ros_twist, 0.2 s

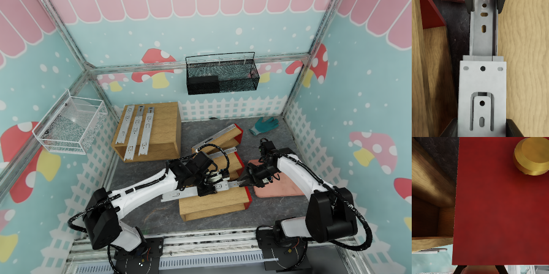R 209 -155 139, -8 74 -67, -99 -10 0, 23. L 195 -30 141, 6 -52 -85, -99 -11 0, 41. Camera -104 2 863, 63 -2 -77, -6 -100 -3

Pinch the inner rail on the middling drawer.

right_twist: {linear: {x: 0.000, y: -0.001, z: -0.002}, angular: {x: 0.00, y: 0.00, z: 0.00}}
right_gripper: {position: 0.000}
left_twist: {linear: {x: -0.036, y: 0.197, z: 0.001}, angular: {x: 0.01, y: 0.03, z: -0.05}}
left_gripper: {position: 0.000}
